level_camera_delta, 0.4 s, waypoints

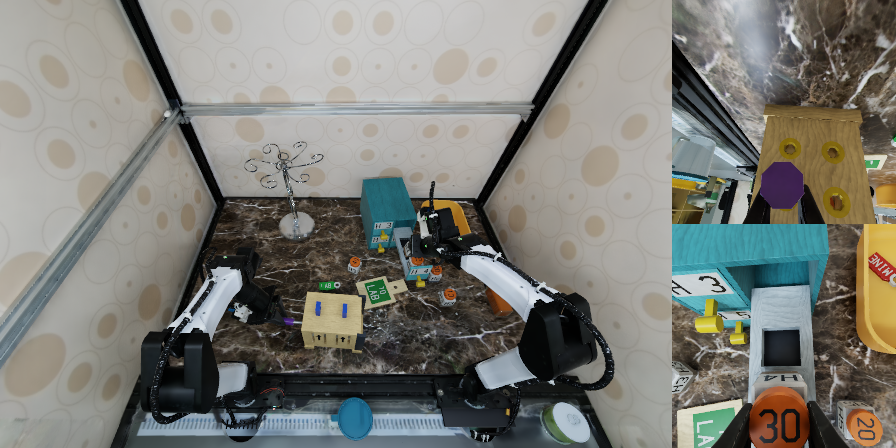R 259 720 521, -14 79 60, 99 11 8, 36. L -147 763 299, 51 85 -14, 9 10 99, 17. Camera 883, 0 76 65, 100 -1 0

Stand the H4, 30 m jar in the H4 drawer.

R507499494501499500489 L500500500500500500483
